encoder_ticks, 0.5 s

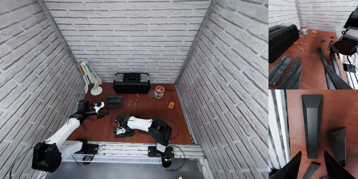R joints 64 98 61 -51 -1 -38, 133 -37 44, -1 4 -100, 98 19 0, 59. L joints -4 62 36 -12 59 33, 254 132 209, 32 -89 -32, -94 -33 1, 56. Camera -112 -102 932, 63 2 -77, 3 -100 -1
2779,3166,2748,1464,2037,1612,59,1998,2753,2459,1912,2717,2425,56

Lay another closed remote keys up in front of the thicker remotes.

2783,3204,2721,1530,2033,1617,60,1998,2753,2459,1912,2717,2425,56
